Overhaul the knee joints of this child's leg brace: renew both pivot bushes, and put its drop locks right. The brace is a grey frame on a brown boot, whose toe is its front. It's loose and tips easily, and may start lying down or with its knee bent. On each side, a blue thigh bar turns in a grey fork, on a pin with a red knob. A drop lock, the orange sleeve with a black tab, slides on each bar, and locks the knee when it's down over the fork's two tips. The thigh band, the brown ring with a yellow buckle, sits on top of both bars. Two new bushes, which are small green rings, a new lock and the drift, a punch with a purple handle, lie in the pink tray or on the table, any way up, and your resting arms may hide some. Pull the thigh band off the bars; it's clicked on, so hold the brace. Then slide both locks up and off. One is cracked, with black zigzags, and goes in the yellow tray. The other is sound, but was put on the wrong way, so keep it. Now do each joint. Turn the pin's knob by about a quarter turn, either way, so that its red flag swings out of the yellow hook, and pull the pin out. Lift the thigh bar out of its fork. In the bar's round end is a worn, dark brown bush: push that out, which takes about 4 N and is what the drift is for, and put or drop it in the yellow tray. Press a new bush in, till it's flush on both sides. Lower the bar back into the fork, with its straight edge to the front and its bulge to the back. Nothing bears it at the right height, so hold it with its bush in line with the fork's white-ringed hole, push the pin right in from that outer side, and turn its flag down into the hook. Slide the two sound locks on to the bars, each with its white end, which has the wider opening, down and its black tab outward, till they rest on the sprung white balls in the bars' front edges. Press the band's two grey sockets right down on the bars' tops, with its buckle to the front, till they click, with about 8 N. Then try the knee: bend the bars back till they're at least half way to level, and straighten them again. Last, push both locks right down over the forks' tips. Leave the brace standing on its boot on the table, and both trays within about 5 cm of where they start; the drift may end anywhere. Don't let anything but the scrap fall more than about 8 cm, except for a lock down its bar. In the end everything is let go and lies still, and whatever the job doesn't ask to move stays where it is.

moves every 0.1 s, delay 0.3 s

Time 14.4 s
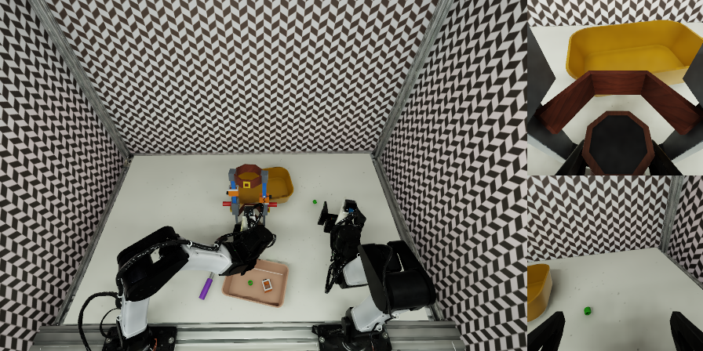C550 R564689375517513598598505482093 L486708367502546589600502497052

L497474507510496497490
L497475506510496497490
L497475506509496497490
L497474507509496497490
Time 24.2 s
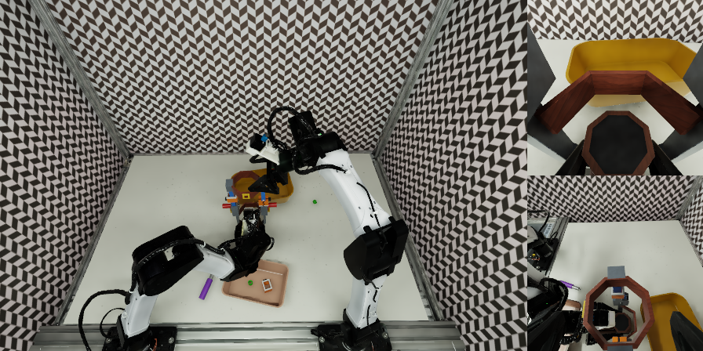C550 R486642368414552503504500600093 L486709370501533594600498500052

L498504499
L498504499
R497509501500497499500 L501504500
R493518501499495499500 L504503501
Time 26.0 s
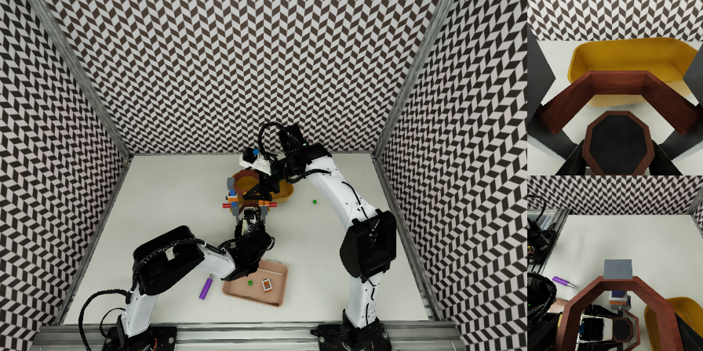C550 R481655369415553499499500600084 L486709370499533594600500501052

R501498498 L505502500
R501495499 L504507498497502501490
R501492499 L503513497496503502490
R501488499 L502518495494503504490
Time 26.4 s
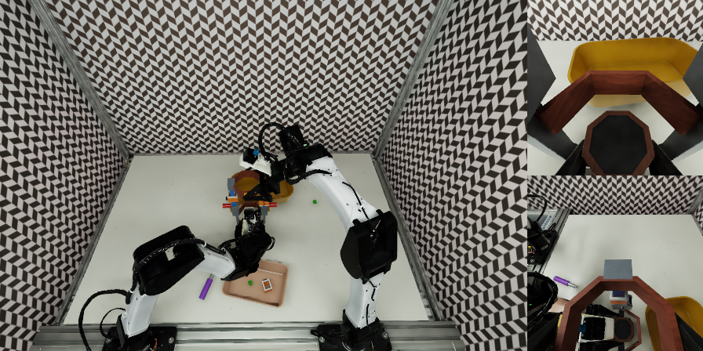C550 R481655369415553498499501600084 L486709370499533594600500501052

R500484499 L501522493492504505490
R500481500 L501526492491504506490
R499476501 L500529491490505508490
R497473501502498503490 L500529491491505507490
R496470500502498505490 L500529491491505507490
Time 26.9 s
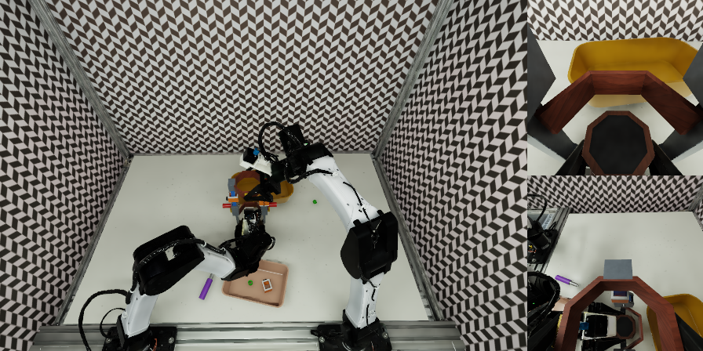C550 R482655368416555499500502600084 L486709370499533594600500501052

R496467500503497506490 L500529491491505506490
R496470499502497506490 L500529491491505507490
R498479497499498504490 L500525492492505506490
R498487497496498502490 L501522493493505505490
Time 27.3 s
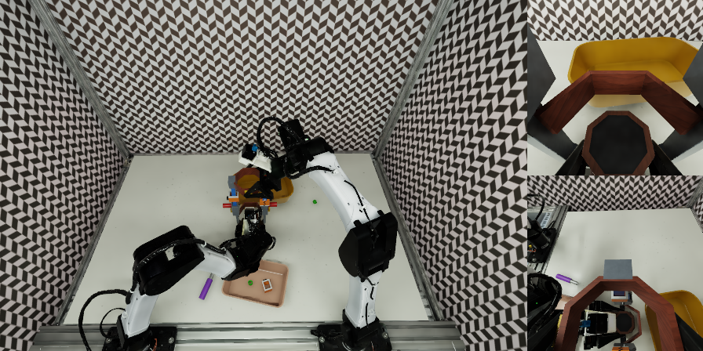C550 R482650369417556500501500600084 L486709370498533594600500502052

R498490498495498502490 L502517495495504504490
R498491500495498502490 L503512496496504502490
R497495500494498501490 L504507498498503500490
R497498501494498501490 L505502499499502499490
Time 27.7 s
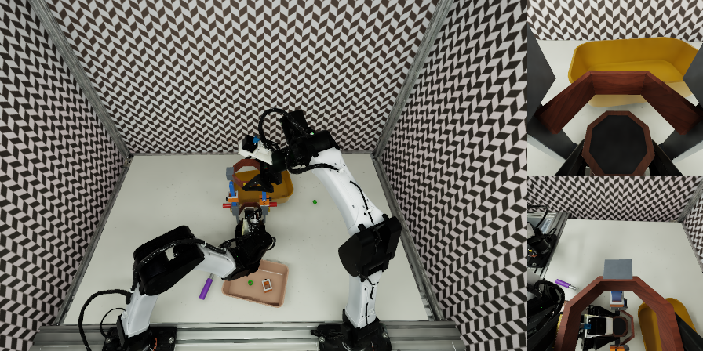C550 R482641368416553502500495600084 L486709370498533594600500502052

R497502501494498501490 L505502499
R498505501494498501490 L505502499
R497506501495498501490 L505502499
R496506502495498501490 L505502499
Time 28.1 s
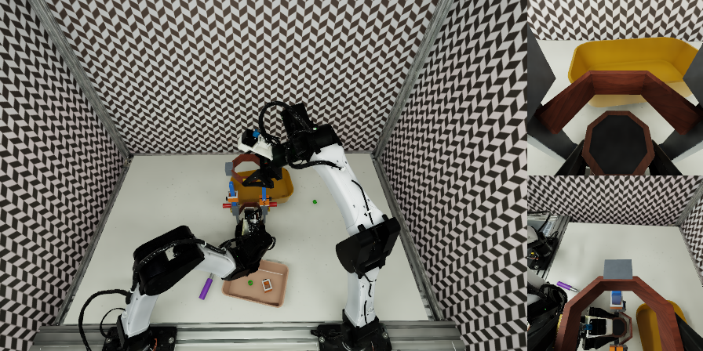C550 R482637368415553502500495600084 L486709370498533594600500502052

R496506502496498501490 L505502499
R496505503496499501490 L505502499
R497505502496499501490 L505502499
R498503501497499501490 L505502499
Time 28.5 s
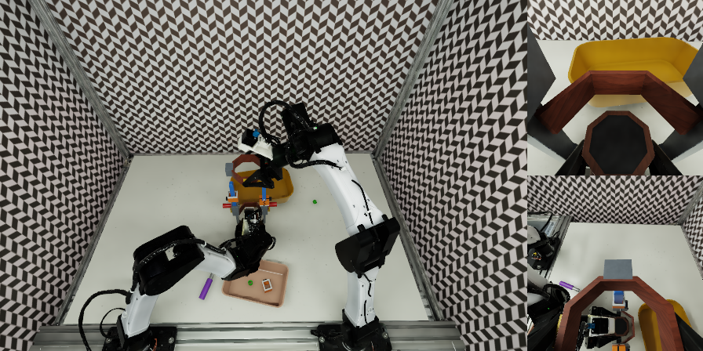C550 R482637368416553502500496600084 L486709370498533594600500502052

L505502499
R500498499 L505502499
L505502499
L505502499
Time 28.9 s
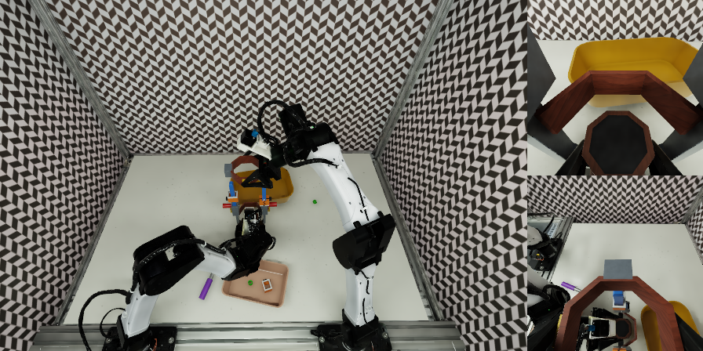C550 R481639368415553499499500600084 L486709370498533594600500502052

L505502499
L505502499
R510498500 L510494500501502495490
R521497500501501500490 L515485501503502492490
R531497495501503500490 L518480501505503490490
R537496490501504500490 L521476501506503488490
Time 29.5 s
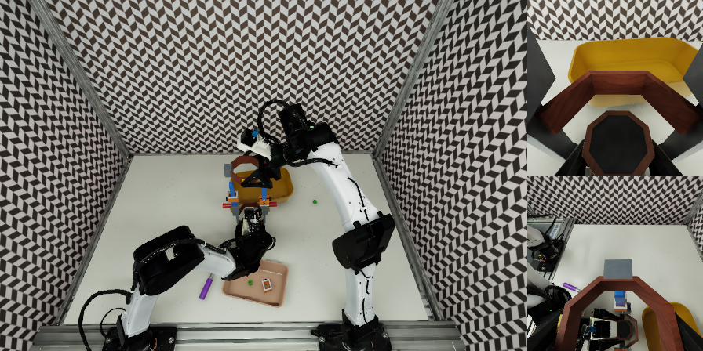C550 R481638368415553498498501600084 L486709370498533594600500502052

R540495479502504500490 L520478501505503489490
R540490473504504501490 L519480501505503490490
R535491474504504501490 L518480501505503490490
R535497477504505501490 L516483501504503491490
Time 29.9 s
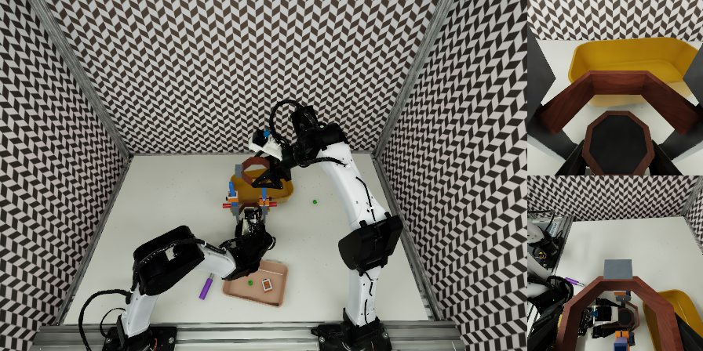C550 R489640368416554500502504600084 L486709370498533594600500502052

R536505480503506500490 L515485501503503492490
R535510484502506500490 L514487501503502493490
R533515488504508500490 L512489501502502494490
R531521490504508500490 L511491501502502495490
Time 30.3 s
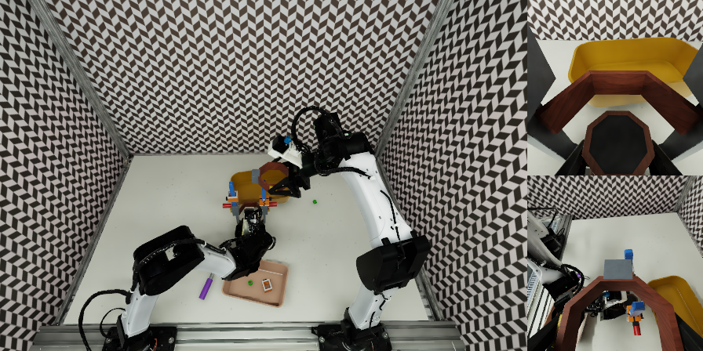C550 R500638362415553505508502600084 L486709370498533594600500502052

R525520492504507500490 L511492501502502495490
R522523498506507500490 L509493500501502496490
R519528501506507500490 L508495500501502497490
R519533501506508500490 L507496500500501498490
